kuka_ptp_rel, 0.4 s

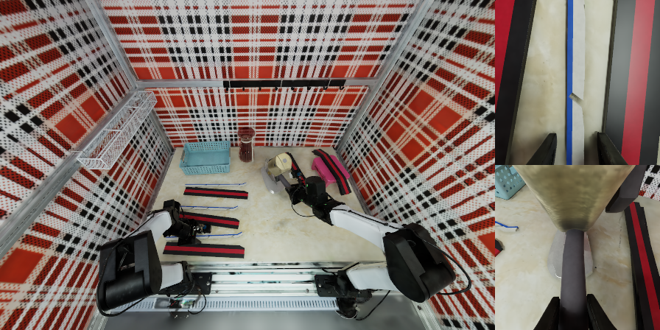R joints 22 84 40 9 -4 -4, 377 -141 114, 73 36 -58, 45 -89 0, 24. L joints 17 80 32 -48 24 106, 173 287 14, 2 -41 -91, -100 -6 0, 38. Camera -43 58 798, 64 1 -77, 1 -100 0

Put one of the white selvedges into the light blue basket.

R: PTP_REL {A1 0.11, A2 0.05, A3 0.04, A4 0.02, A5 0.09, A6 0.07}
R: GRIP(0.0)
L: PTP_REL {A1 0.02, A2 0.04, A3 -0.08, A4 0.15, A5 0.00, A6 0.01}
L: GRIP(38.1)
